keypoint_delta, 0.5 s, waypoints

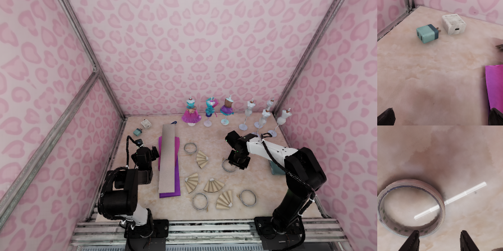R 248 829 395, 5 100 3, 86 -2 -50, 39. L -277 804 485, -28 47 84, 93 -8 35, 93. Camera 878, -2 77 64, 100 2 0

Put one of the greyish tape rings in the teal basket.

R501532501503499499495500504 L500500500500500500500500500
